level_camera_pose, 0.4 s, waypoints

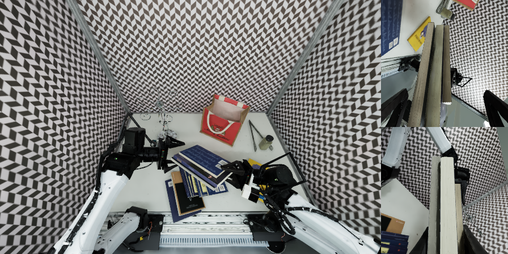R 117 496 181, -98 -16 7, 17 -83 53, 34. L -50 495 258, 92 34 19, 21 -85 48, 93. Camera 796, -1 78 63, 100 1 0
R529624295402484507517417553034 L487624314592534519521415548093

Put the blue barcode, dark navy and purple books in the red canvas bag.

R531624296402488513517418554000 L477621305593533515523415547093
